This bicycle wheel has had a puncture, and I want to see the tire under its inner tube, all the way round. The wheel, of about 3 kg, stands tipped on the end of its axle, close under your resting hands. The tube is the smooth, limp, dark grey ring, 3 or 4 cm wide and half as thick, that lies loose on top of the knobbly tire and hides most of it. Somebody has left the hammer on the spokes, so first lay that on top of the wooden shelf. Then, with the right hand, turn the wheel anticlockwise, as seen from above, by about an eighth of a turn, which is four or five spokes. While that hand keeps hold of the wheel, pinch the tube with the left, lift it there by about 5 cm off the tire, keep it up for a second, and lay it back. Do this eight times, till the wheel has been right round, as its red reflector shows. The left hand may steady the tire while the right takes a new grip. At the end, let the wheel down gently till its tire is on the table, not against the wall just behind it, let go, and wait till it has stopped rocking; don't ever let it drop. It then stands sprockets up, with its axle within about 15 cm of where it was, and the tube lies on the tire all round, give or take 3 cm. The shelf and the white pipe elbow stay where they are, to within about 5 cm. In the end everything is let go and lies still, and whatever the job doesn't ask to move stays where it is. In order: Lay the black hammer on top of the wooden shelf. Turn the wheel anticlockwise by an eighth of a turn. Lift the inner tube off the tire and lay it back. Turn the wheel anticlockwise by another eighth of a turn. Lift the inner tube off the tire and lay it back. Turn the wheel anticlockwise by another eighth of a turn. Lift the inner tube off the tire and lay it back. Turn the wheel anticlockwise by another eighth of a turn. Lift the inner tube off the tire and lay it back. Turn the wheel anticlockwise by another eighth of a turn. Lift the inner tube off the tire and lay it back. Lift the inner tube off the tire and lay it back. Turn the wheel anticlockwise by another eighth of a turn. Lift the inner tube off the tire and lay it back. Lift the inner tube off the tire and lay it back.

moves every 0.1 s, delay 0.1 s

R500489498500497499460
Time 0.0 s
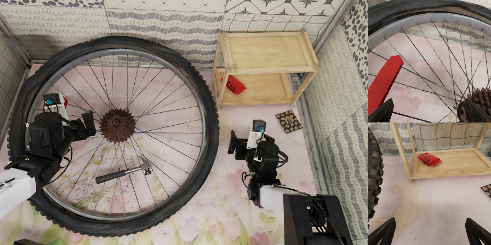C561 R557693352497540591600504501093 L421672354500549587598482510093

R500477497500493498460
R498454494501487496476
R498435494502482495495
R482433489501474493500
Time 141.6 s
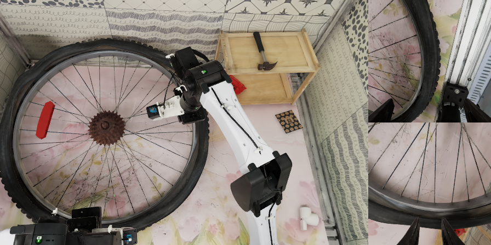C561 R502667353483597519472477593031 L450673269505597524511523403092

hold
hold
hold
hold
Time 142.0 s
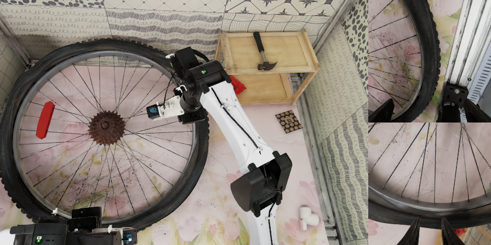C561 R502667353483597519472477593031 L450673269505597524511523403092

done
